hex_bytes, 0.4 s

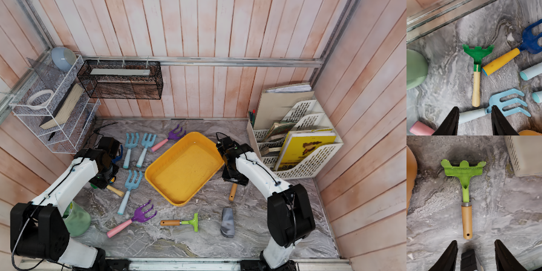R 141 823 396, 19 97 13, 93 -14 -34, 42. L -407 803 390, -36 92 17, 43 0 90, 38. Camera 933, 0 79 61, 100 0 0

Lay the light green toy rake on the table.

8107FD7F67FF8047E485C800800800800800800923
